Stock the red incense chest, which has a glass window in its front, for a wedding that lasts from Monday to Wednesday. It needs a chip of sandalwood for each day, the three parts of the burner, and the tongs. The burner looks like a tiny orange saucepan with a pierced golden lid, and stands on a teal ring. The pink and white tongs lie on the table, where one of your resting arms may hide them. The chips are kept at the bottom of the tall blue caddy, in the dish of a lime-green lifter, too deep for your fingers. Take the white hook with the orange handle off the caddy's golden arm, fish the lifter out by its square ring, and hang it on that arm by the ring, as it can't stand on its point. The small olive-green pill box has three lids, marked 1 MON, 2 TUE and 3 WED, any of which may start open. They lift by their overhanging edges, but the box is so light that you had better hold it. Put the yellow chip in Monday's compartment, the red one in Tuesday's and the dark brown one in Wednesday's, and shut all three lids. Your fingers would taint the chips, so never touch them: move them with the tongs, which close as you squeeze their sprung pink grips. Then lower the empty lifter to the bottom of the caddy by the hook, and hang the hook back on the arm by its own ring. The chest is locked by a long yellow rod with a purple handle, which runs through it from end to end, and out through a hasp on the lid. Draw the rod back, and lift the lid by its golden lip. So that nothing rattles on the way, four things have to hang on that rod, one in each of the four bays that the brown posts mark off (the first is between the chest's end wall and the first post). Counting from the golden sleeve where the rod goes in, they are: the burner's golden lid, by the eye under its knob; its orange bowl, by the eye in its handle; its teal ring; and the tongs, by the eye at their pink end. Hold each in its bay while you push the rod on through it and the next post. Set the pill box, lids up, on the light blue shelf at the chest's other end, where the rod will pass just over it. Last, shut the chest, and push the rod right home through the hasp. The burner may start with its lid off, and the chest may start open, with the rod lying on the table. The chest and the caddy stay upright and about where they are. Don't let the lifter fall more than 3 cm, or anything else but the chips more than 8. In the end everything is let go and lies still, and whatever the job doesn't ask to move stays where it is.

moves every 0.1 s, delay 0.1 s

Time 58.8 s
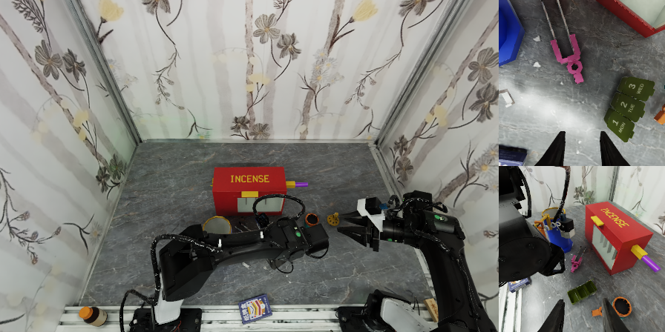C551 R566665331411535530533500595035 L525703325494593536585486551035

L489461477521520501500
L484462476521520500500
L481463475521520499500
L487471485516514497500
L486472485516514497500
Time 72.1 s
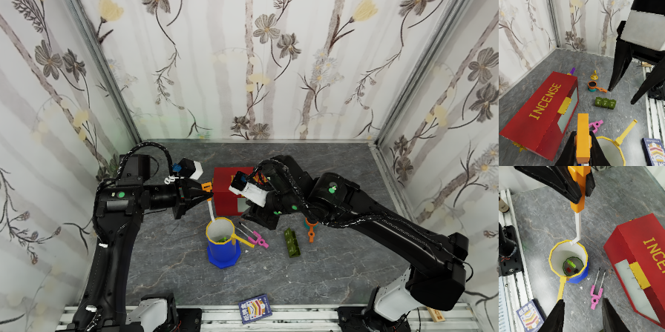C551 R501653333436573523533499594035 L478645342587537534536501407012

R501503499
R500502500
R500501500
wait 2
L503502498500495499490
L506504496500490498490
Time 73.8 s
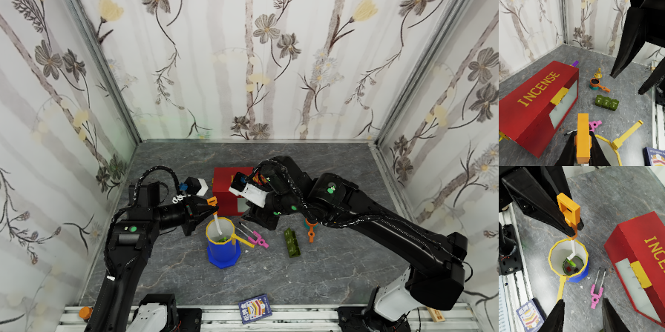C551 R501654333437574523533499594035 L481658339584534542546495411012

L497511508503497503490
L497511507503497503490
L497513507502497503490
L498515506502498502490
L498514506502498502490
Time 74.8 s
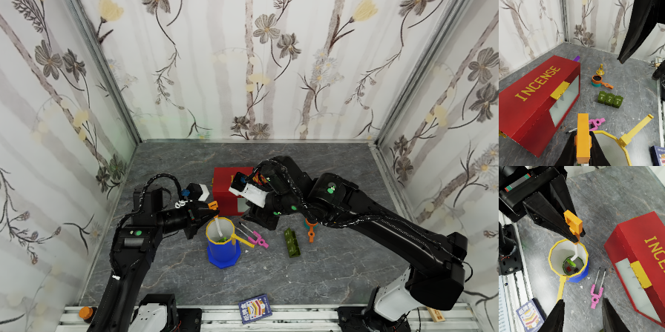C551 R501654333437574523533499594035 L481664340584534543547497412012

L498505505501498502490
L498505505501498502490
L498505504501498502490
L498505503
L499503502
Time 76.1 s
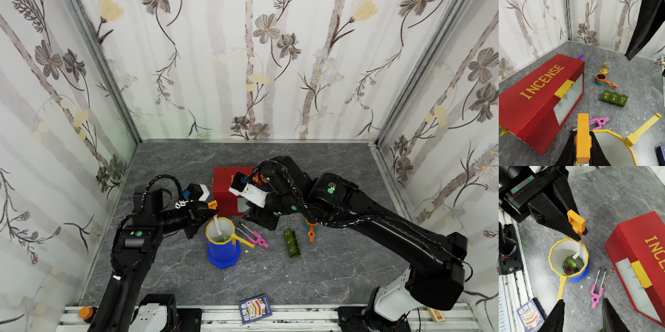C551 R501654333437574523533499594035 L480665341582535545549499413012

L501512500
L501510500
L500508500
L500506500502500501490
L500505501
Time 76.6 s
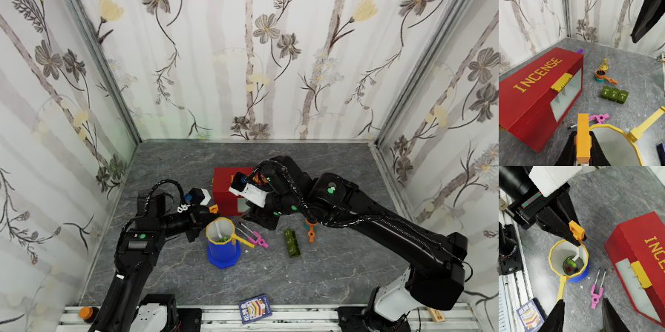C551 R501654333437574523533499594035 L481671341582535544548498412012

L500506500
L500506500
L500504500
hold
L500498500
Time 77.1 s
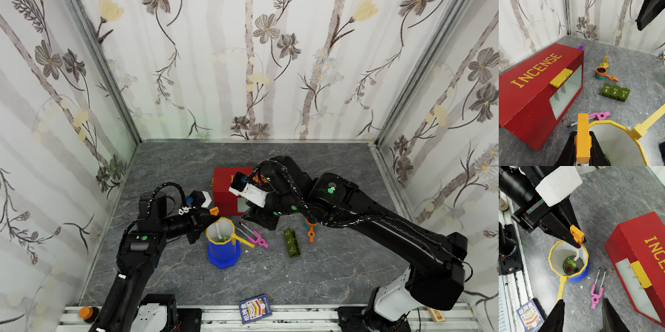C551 R501654333437574523533499594035 L481673341582536545548498413012

hold
hold
hold
L501499496501501500490
L503499493502502500490
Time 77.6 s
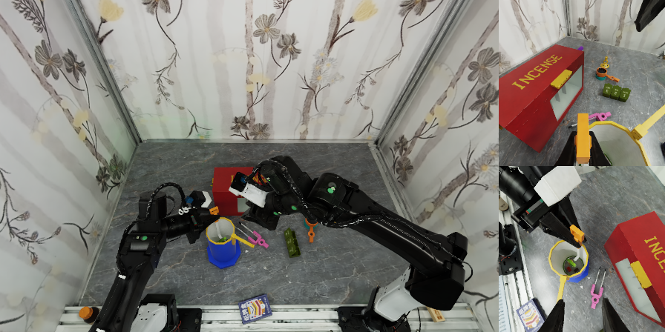C551 R501654333437574523533499594035 L481673341582535545548499412012

L504500491502502500490
L505500490502503500490
L503500493
L502500494
L503501493501502500490
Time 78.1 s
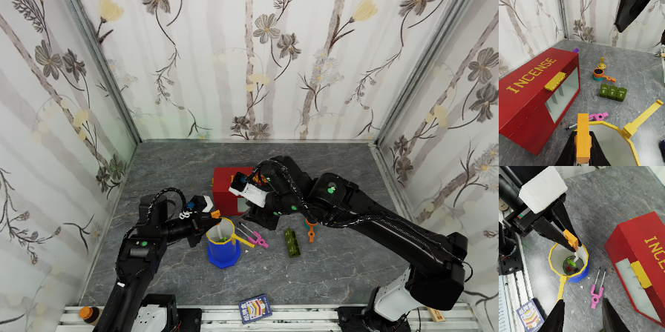C551 R501654333437574523533499594035 L482672338583534544546503411012

L503501493
L503501492
L503501492501502499490
L502502493
L501502496
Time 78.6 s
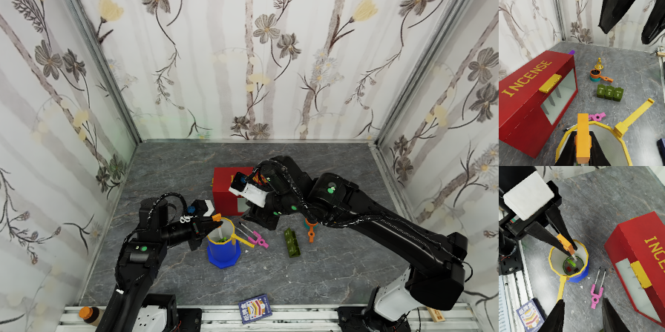C551 R501654333437574523533499594035 L483672335584533543544505410012

L501500498
L501499498
L501499499
L501499499
L501499498
L501499499
L501499499
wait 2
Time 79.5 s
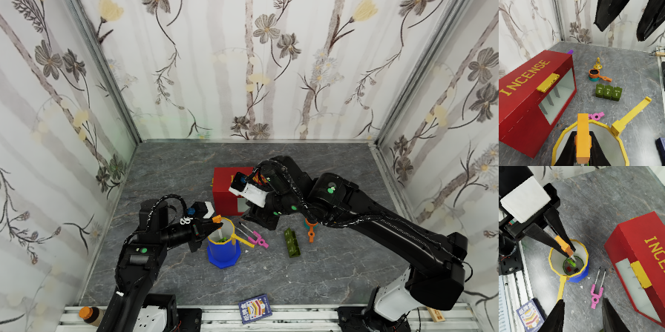C551 R501654333437574523533499594035 L483673335584533543544505410012

hold
hold
R514495499502502507500 L500499501497498501490
R528491499505504513500 L499497502494496501490
R528490498505504513500 L499497503494495501490
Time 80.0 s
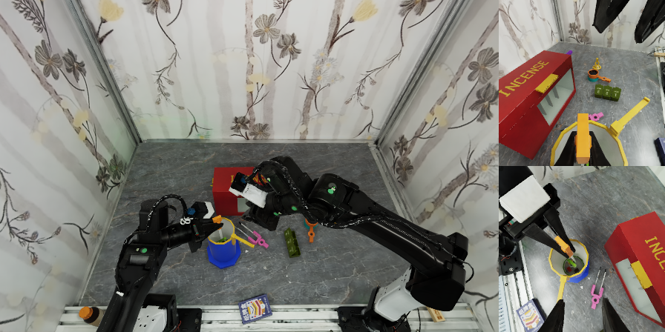C551 R502655333436574523533499594035 L484673334585533542543504410012

R532480501508506516500 L497494504495495501490
R530478503509508518500 L498492504496495501490
R536489503507509516500 L498491504496496501490
R539493501507512516500 L498489504496496501490
R538493499509513516500 L497488503496496502490
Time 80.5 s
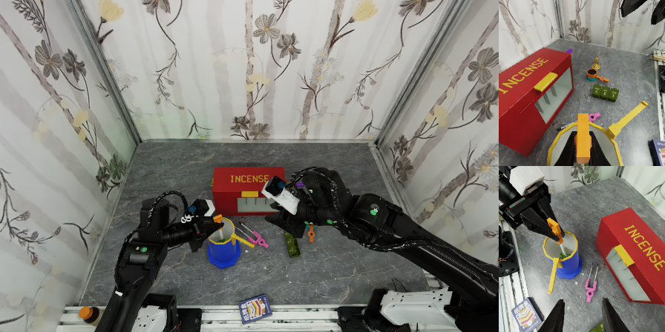C551 R518652331428561534542498591035 L484672334584534542545500411012

R530495498508512514500 L497489502497497502490
R525497496509515514500 L497484501497497502490
R521499493509517515500 L497479501497497501490
R518503490509520515500 L497469502499497501490
R514500489510522516500 L497463502
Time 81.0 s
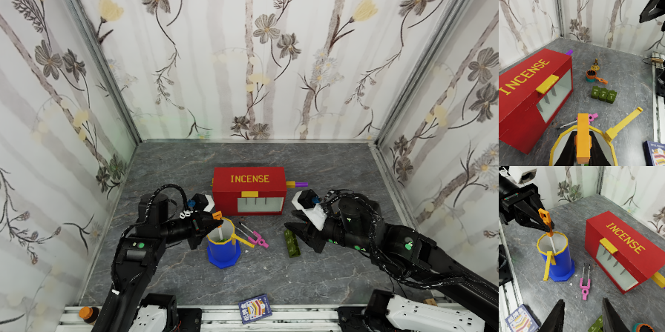C551 R530653325425547547553498585035 L484667334584536541546497411012

R509497493510523516500 L498462502
R507499495508523515500 L497464501498498501490
R506499496507523515500 L497465500498498501490
R506498495507523516500 L498466499498498502490
R506499493507523516500 L498465498
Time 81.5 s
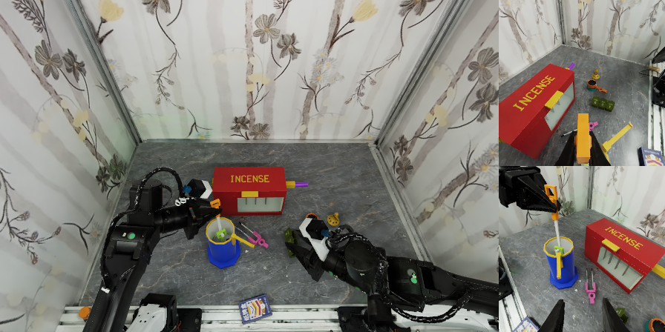C551 R529656314427532560563497578035 L484653335583536542546498411012

R507499492506524517500 L498465499
R504505489505519513500 L497468499
R501511485505514509500 L497472498498498501490
R500515487504511505500 L497478498498498501490
R503510495503509505500 L497475498
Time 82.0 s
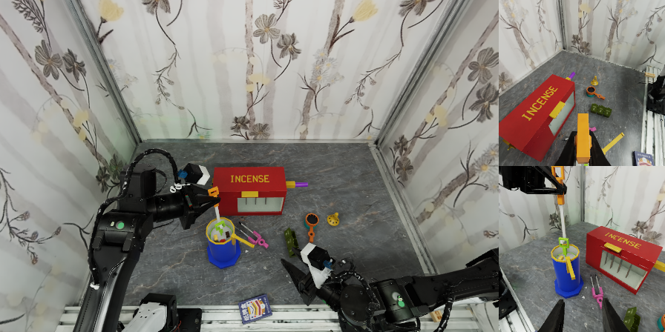C551 R526658304431520569571498571035 L484640336583536542546497411012

R507505504501509505500 L498470498
R510500508500508505500 L497465500
R509501507500507504500 L496464500499497501490
R508502506500506503500 L496464505500493501490
R507502505500505503500 L496463509500489501490
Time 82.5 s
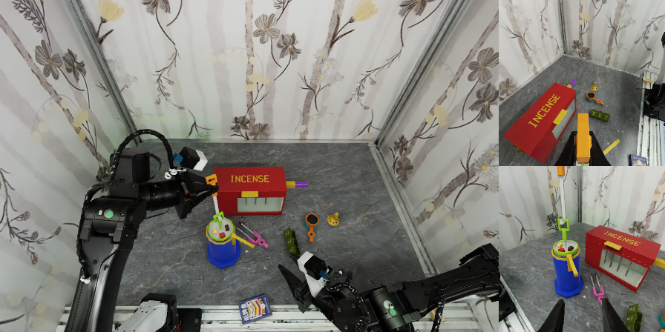C551 R525660303434518573574498568035 L484627336583536543547498412012

R506503504501504502500 L505470504501489501490
R504503502 L514476498501489501490
R502502501 L521484494501489501490
L521482495503487500490
L520480496505485498490
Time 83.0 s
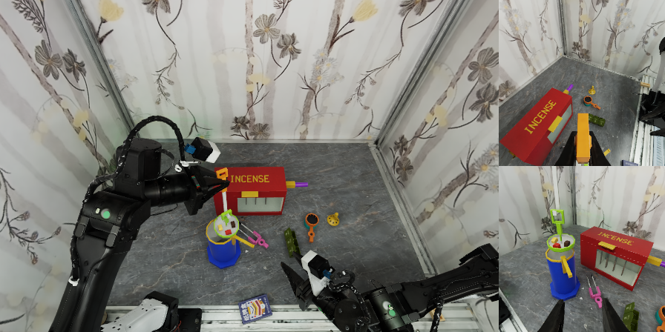C551 R527660304436516576577500564035 L492621333581539543548496413012

L518479498506483496490
L517482499506482496490
L516486502506481495490
L517491503505481495490
L518494503504481495490
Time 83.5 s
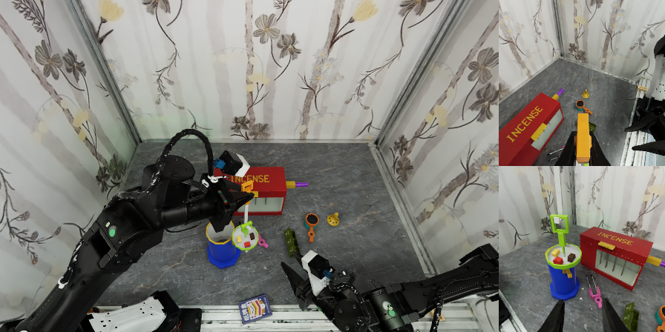C551 R527660304437516576577500564035 L505620324580539546551498414012

L519491502504481494490
L518490504504481494490
L513490509504482494490
L509491510503485494490
L505490509503488495490
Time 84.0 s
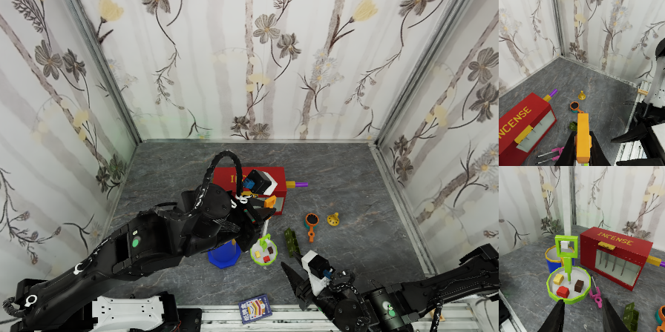C551 R527660304437516576577500564035 L516622318576539552557499418012

L506489506503491495490
L506490505503493495490
L505489505503493495490
L504488504504494495490
L504489504504494495490
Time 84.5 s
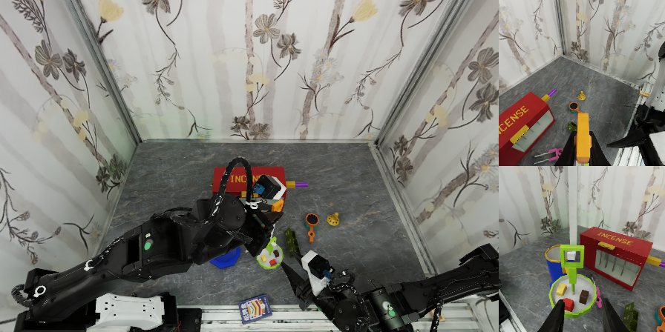C551 R527660304437516576577500564035 L519623316574540554559499419012

L504489505503494496490
L504490506503494496490
L502490507503494496490
L499487507503494495490
L497485508503494495490
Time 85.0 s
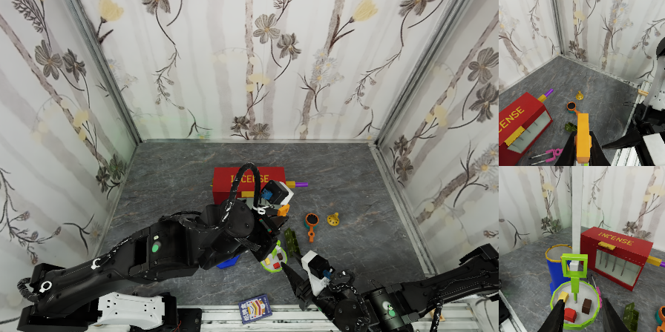C551 R527660304436516576577500564035 L522624315574540553558500419012

L497486509503494495490
L497486509503494495490
L497486509503494495490
L497487508503495495490
L498489506502496496490
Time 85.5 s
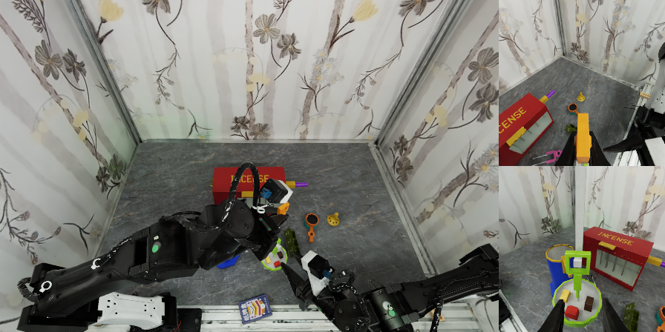C551 R527660304436516576576500564035 L522623316574539556560500420012

L498491503502497497490
L498494501
L499495500
L499497499
L499498499
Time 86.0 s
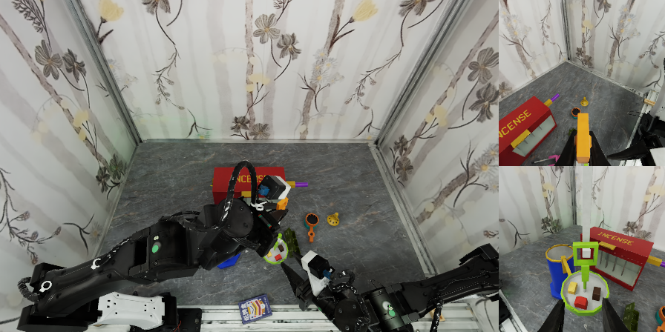C551 R527660304436516576576500564035 L521621317572535559563500423012

L499498499
L499498499
L499499499
hold
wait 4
L501502499
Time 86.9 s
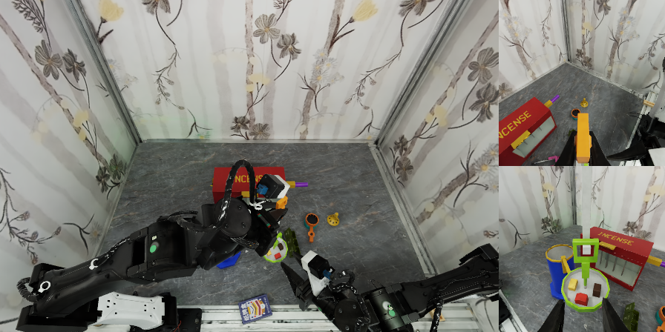C551 R527660304436516576576500564035 L521620317573535559563499423012

L501502499
L501502499
L501502499
L501502499
L501502499
R494498503500498501500 L501502500
R489496506501497502500 L501502500
R486497510501497503500 L501502500
R485497512501498504500
R485497512501498504500
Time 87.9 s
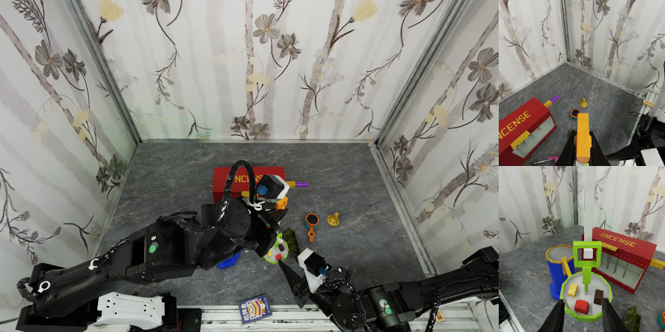C551 R525661306435516575575499566035 L521620317573534559563499422012

R485496512502498504500
R486495512502498505500
R487495511502498505500
R489494509501498505500
R491494508501499504500
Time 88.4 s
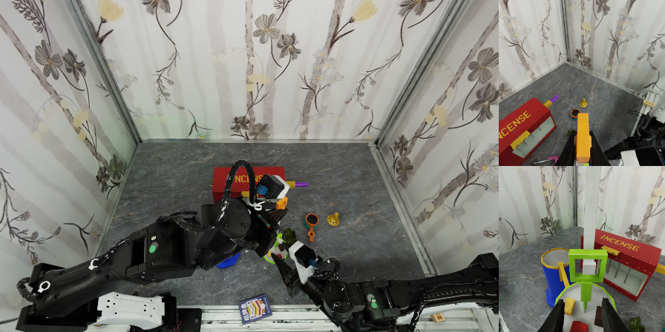C551 R521663311435514575575497566035 L521620317573534559563499422012

R493495507501500504500
R494497508501500503500
R495498509501501503500
R496498508
R496496505
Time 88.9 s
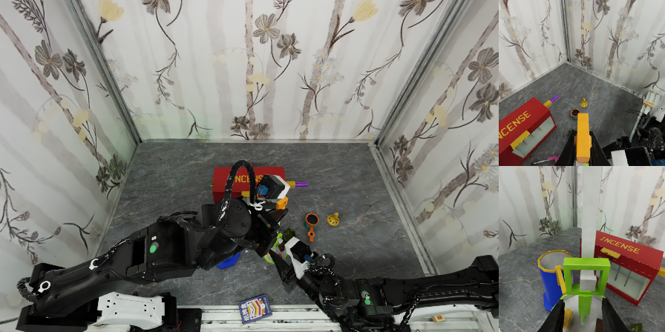C551 R520664314435514575575496566035 L521620317573535559563499422012

R497495503500500503500
R498494502500500503500
R498494502500501503500
R498494502500501503500
R498494502500501503500
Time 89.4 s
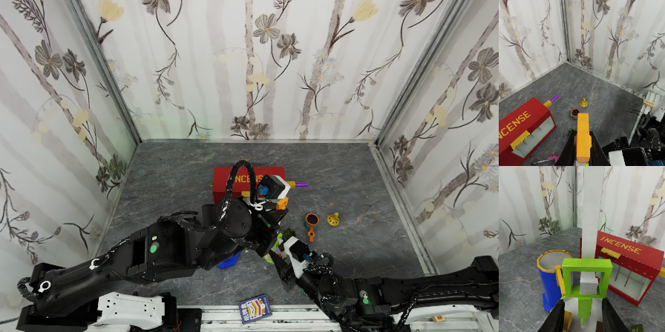C551 R519664314435514575575496566035 L521621317573535559563499422012

R499494502
R499494501
R499495501
R499496500
R500497500
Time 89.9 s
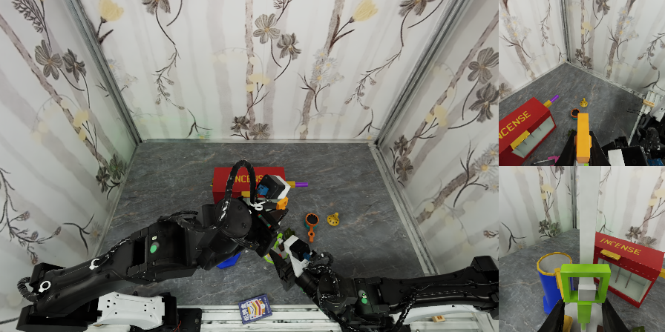C551 R519664315435513575576498565035 L521621317573535559563499422012

R500497500
R500497500
R500497500
R500497500
R500498500
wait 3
R500500500500500500480
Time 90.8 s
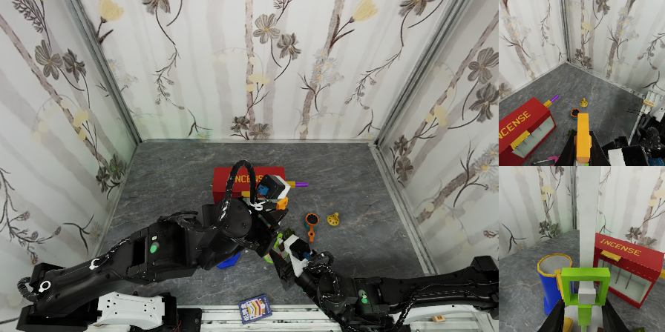C551 R519663315435512575576498565035 L521621317573535559563499422012

R500500500500500500480
R500500500500500500489
hold
hold
hold
R500500500500500500491
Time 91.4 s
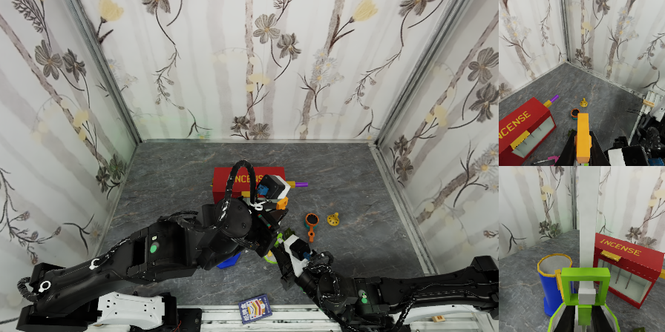C551 R519663315435512575576498565016 L521621317573535559563499422012

R500500500500500500491
hold
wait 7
L500502500
L500504501500501499490
L499507501
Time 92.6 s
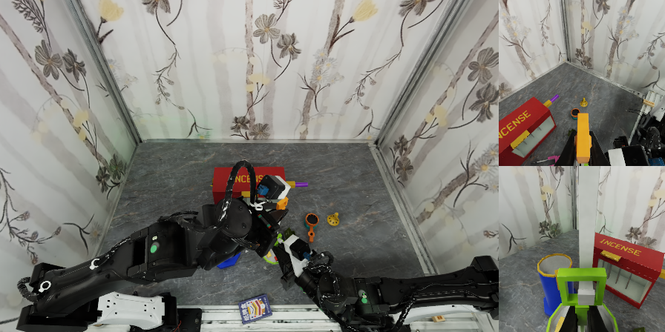C551 R519663315435512575576498565009 L521621317573535559563500422012

L497505501500500499490
L496500501
L496495501500500497490
L497495501500500497490
L498495501
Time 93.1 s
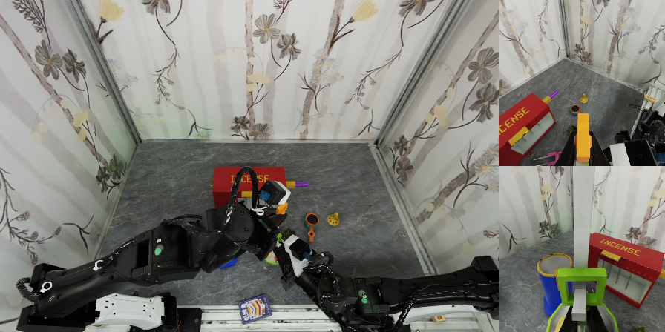C551 R519663315435512575576498565009 L521625316573537558562500422012

L498495502
L498495502
L498495502
L498495501
L498496501
L499497501
hold
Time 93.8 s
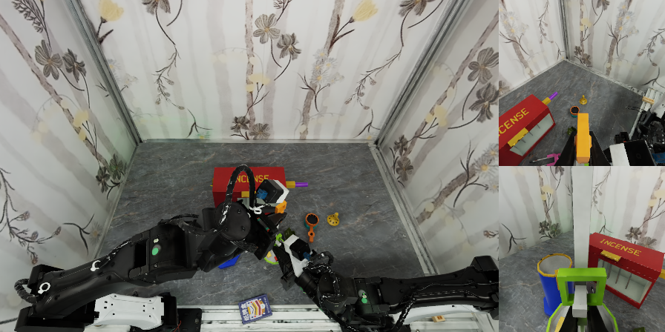C551 R519663315435512575576498565009 L521624316573536558562499422012

hold
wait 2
L497501504500499500490
L493501507500497500490
L490501510500496500490
L488500510501495499490
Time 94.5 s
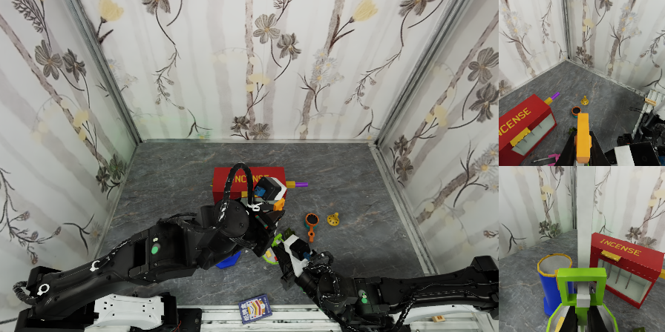C551 R519663315435512575576498565009 L520624318572535559564499423012

L488503508500497500490
L489506505498500501490
L482514499496505503490
L475523492493509505490
L479522488494509505490
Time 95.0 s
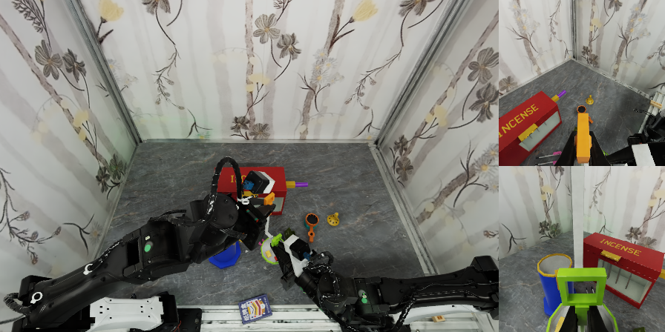C551 R519663315435512575576498565009 L514626322571536561566496425012

L478525485494510507490
L477529485494510509490
L470538488494509512490
L475531488495508510490
L477532485495509511490
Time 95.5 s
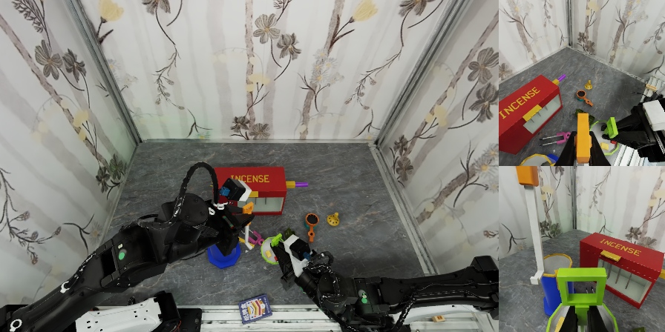C551 R519663315435512575576498565009 L503633320573543554562494422012

L478536483495510513490
L474543483495510516490
L480536485496509514490
R500504496500494501500 L480536484496510514490
R500507492500489502500 L479538483496511514490
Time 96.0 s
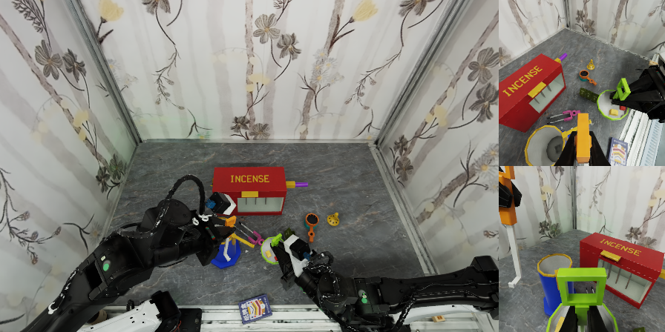C551 R519663315435512575576498565009 L493643316570552548557498418012

R501511488500484503500 L476543483496511515490
R499518487501482503500 L474546483495511515490
R494523487502481503500 L474545484495511513490
R491521488502482503500 L478540486495511511490
R491520489502482504500 L479539485495512511490
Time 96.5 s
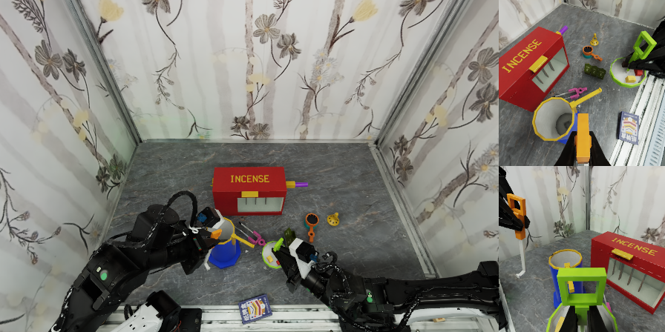C551 R520667313425510565565501576009 L482657315564563545555504416012

R490519490503481505500 L480539484495513510490
R492516491502485504500 L486532484495512508490
R493519493502486503500 L485533484495513508490
R494518495503487504500 L484534485495513508490
R496517498503490504500 L485531487495511506490
